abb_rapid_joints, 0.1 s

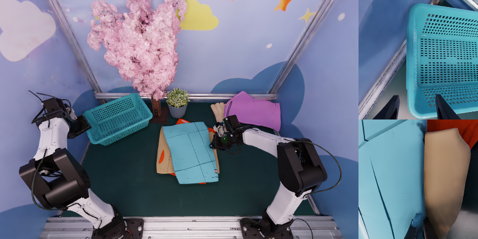R joints 16 106 67 -28 -25 20, 365 -122 48, 19 49 -85, 6 -87 -49, 9. L joints 33 101 89 -46 9 -6, 392 526 174, 51 14 -85, 54 -82 19, 50. Camera -53 66 793, 63 -1 -77, 0 -100 1
T_ROB_R: MoveAbsJ [16.2,105.7,67.1,-28.2,-24.6,19.9], vmax, fine, tool0;
T_ROB_R: g_MoveTo 9.5;
T_ROB_L: MoveAbsJ [32.6,101.4,88.6,-45.6,9.2,-6.3], vmax, fine, tool0;
T_ROB_L: g_MoveTo 50.5;

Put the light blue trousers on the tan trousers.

T_ROB_R: MoveAbsJ [15.9,105.0,67.8,-26.5,-24.9,19.6], vmax, fine, tool0;
T_ROB_R: g_MoveTo 32.5;
T_ROB_L: g_MoveTo 51.0;
